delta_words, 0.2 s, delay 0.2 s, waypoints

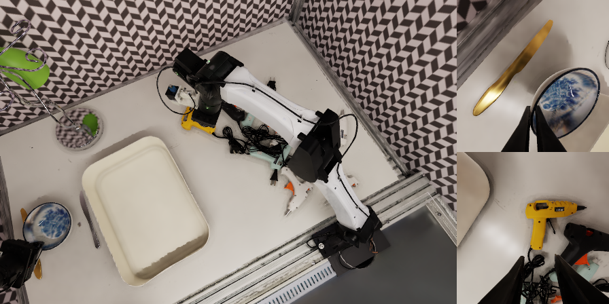R -65 655 323, -18 98 7, 30 -2 95, 46. L -499 696 -36, -5 92 39, 31 -35 88, 6. Camera 750, 0 95 31, 100 0 0

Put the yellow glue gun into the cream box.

R right 4 down 17 away 1 tipnear 1 cw 2 tipright 2 open 1 L left 5 down 13 near 5 tipnear 2 ccw 1 open 29
